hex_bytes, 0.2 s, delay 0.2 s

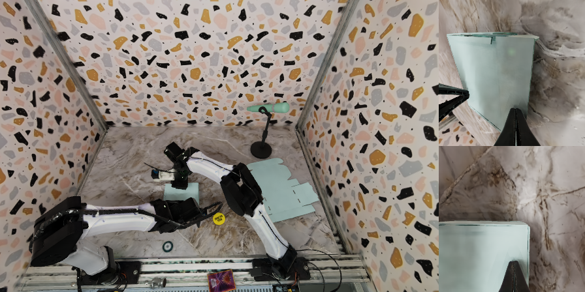R -187 802 462, -39 92 0, -8 -4 100, 0. L -155 801 345, -4 82 57, 7 57 -82, 0. Camera 858, 1 75 66, 100 -1 0

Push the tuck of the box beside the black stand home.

800800800800800800FE87F88047FF800800800FFF
